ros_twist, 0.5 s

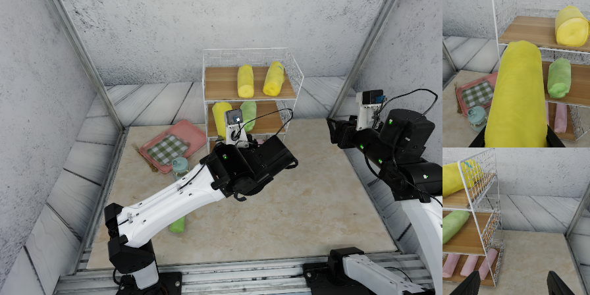R 310 -285 417, 96 7 -27, 7 -100 0, 63. L 276 37 404, 95 16 -28, 17 -98 1, 41. Camera -117 77 830, 64 -3 -76, -6 -100 0

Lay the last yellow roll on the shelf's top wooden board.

right_twist: {linear: {x: 0.000, y: 0.000, z: 0.000}, angular: {x: 0.00, y: 0.00, z: 0.00}}
right_gripper: {position: 0.062}
left_twist: {linear: {x: 0.042, y: -0.033, z: 0.091}, angular: {x: -0.02, y: -0.06, z: -0.07}}
left_gripper: {position: 0.000}
